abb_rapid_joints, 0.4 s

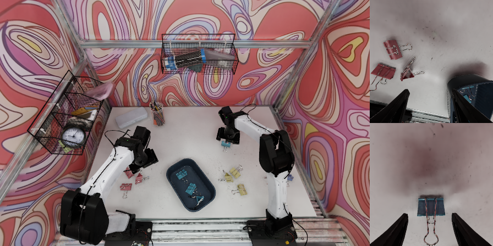R joints 19 125 98 -55 5 34, 432 -176 45, 17 -5 -98, -28 -96 0, 71. L joints -14 77 59 -61 -1 -40, 251 244 122, 19 -4 -98, 45 -88 13, 69. Camera -124 63 884, 64 0 -77, -1 -100 0
T_ROB_R: MoveAbsJ [19.0,124.7,98.1,-55.5,5.3,33.9], vmax, fine, tool0;
T_ROB_R: g_MoveTo 70.9;
T_ROB_L: MoveAbsJ [-13.5,76.6,59.1,-61.3,-0.7,-40.3], vmax, fine, tool0;
T_ROB_L: g_MoveTo 68.9;

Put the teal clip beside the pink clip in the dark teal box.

T_ROB_R: MoveAbsJ [18.8,126.4,95.5,-51.9,5.1,33.3], vmax, fine, tool0;
T_ROB_R: g_MoveTo 71.6;
T_ROB_L: g_MoveTo 68.8;
